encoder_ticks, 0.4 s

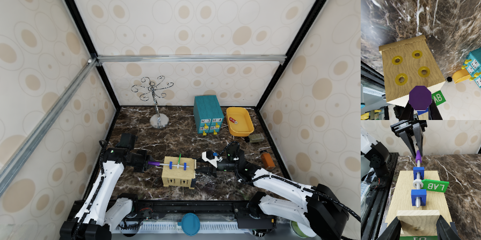R joints 40 62 25 15 -43 -16, 165 -18 183, 8 96 -28, 100 -9 0, 44. L joints -5 55 49 -66 31 -89, 178 203 172, 23 -55 -81, 94 -8 33, 17. Camera -137 68 883, 65 0 -76, 0 -100 1
2503,2751,2331,2216,1562,1869,44,1988,2675,2606,1299,2406,1032,17

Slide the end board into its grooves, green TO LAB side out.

2502,2757,2331,2213,1560,1878,0,1931,2662,2594,1341,2383,956,0
